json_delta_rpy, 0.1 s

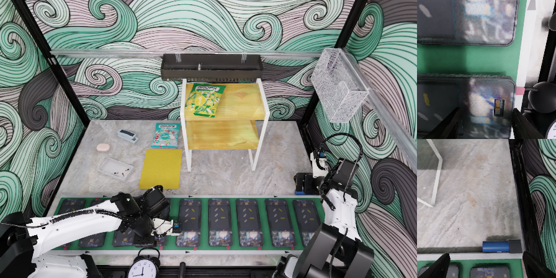R 314 -433 142, 69 1 -72, 0 -100 -1, 90. L 136 122 60, 4 -13 -99, -100 0 -4, 58. Camera -130 -60 887, 65 -1 -76, 0 -100 1

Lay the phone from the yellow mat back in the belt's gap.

{"left": {"position": {"x": 0.2, "y": -0.6, "z": -2.3}, "grip": 0.19}}
